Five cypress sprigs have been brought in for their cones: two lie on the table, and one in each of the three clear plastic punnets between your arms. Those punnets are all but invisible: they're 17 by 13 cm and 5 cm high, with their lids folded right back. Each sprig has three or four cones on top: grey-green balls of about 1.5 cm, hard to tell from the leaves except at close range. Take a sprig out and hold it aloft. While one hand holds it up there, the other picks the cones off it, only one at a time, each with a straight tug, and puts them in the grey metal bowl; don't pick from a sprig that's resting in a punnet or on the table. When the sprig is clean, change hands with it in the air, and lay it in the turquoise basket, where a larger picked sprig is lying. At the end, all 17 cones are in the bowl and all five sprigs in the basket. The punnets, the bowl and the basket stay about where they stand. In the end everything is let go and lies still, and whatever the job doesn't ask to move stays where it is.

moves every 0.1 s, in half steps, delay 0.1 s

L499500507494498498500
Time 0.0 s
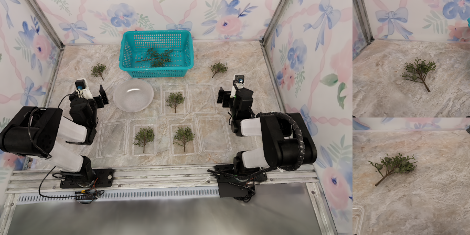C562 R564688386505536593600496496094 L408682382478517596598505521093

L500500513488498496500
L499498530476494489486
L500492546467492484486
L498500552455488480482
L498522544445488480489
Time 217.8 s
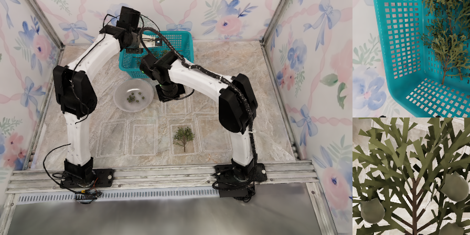C562 R499681367512596527594480527006 L460667431506573568496569427042

R510458513540462475495 L506448418490452464500
R507456513541462476495 L503442418492450461500
R506454515543462478495 L499452418490448461500
R506452515543462478495 L495464415486448463496
R504448518544462479495 L497470416486446463500
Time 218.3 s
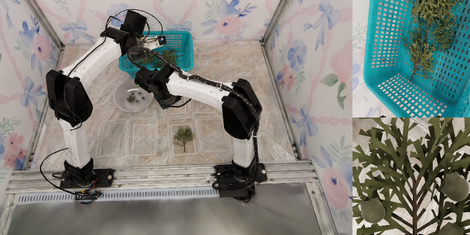C562 R500680366520586547579458544007 L465663417505577564527560425041

R501448518544462479495 L497472414484446462500
R501450518544462479495 L498472412484446462500
R498454516543462481495 L497468414486446463500
R495458516545462482495 L497468414484446465500
R493460515545462482495 L497470414484448465500
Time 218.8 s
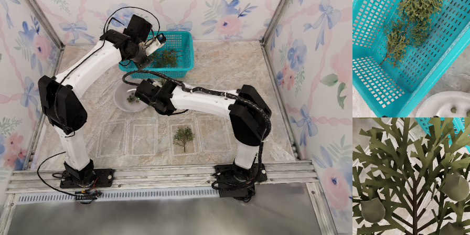C562 R501678366518571568557436552007 L469660402506582557559544432039

R490460515546462483495 L495472412484448465500
R488458516545464485495 L493474411484446465495
R483458515545464485495 L495474412484446465495
R480454515545464487495 L499472413483448464500
R482454514545462487495 L499474413483448464500
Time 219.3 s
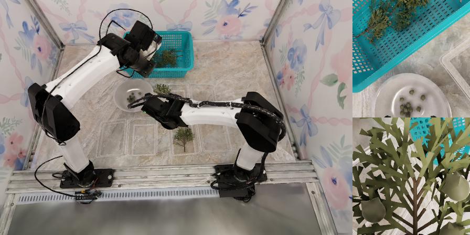C562 R502680366510555583529419550007 L472657387508585551582523448034

R480452512547462489495 L498476412483448464500
R479448511546462490495 L498478412482448465500
R474444510547462491495 L498480412482448465500
R474440507546462493495 L498482415482448465500
R474438507548462494495 L498492415482448465500
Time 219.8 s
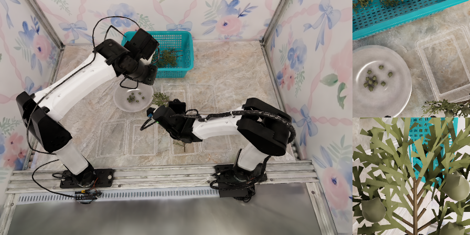C562 R502684366495538592500408538007 L476654372514588546596500472034

R471438505545460495495 L496498418482448465500
R472442503544458496495 L496508421482448465500
R472448503539460495495 L497512429483450466500
R478452503533468500495 L497506452488460473500
R479448504528476507495 L500502464493464474500
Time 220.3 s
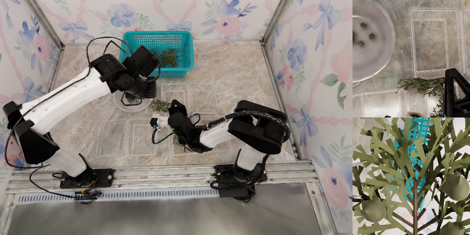C562 R500683365475522594478404517007 L478658356519590539598479501034

R482448504523480510495 L502498471496468476500
R488456503520484510495 L501500470496472479500
R493464502515488510495 L501494476498478483500
R496470502514490508495 L498492483498480486500
R497470500511490509495 L497492485498482486500
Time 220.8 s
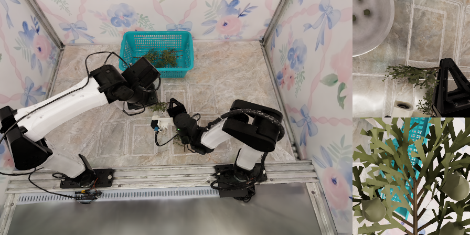C562 R498680365468516593475403508007 L479660351523589539594470515034

R499472502511492509495 L495494483499482489500
R499472502511492509495 L494494482499484489500
R499474502511492509495 L494492485499486492500
R499474502511492509495 L491492488499486492500
R499474502510492510495 L492490491501490493500
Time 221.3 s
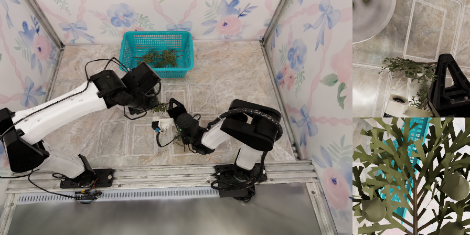C562 R497680365466514593473404505007 L480661348525589538591465523034

R499472502509494512495 L489490494501492496500
R500472503509496512495 L490488497
R500472503509496512495 L490488497
R502476501507498511495 L490488497
R500480500505498509495 L490488497
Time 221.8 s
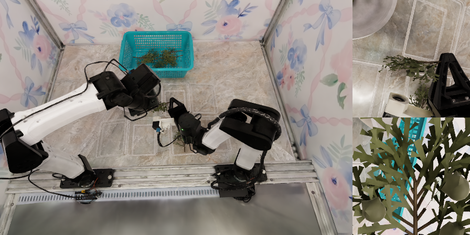C562 R498678366463511592474403501007 L481661348526589539589463526034

R498486499502498507495 L490490497
R500492500 L491494498
L493498499
L493502499
L494502501
